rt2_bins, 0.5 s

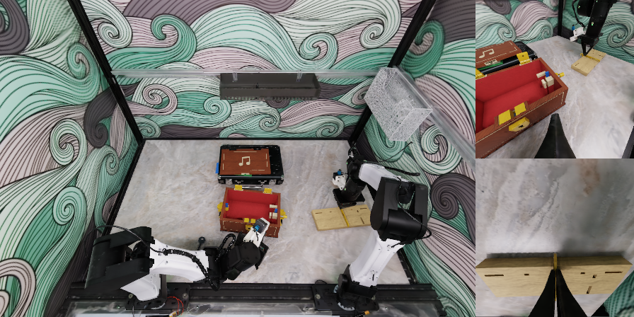R 322 -380 37, -1 -2 -100, 10 -99 2, 3. L 169 -40 116, 71 -58 -41, -63 -77 0, 0. Camera -139 40 871, 65 1 -76, 0 -100 0

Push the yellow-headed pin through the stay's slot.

0 128 128 140 128 128 128 255 128 128 128 128 128 128 255
